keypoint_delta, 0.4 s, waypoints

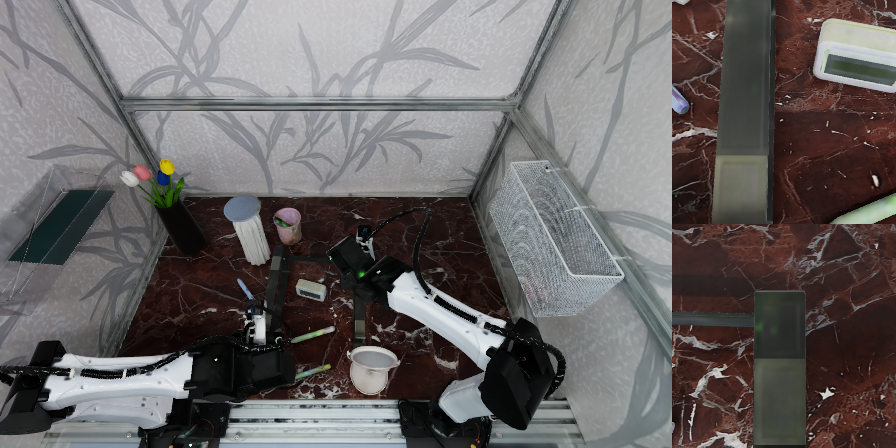R 63 700 425, 2 77 64, 100 0 -4, 61. L -165 737 278, 7 65 76, 100 -4 -5, 62. Camera 885, 0 77 64, 100 0 0

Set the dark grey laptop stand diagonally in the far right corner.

R500500500495500500504500500 L493499502497502501488495500
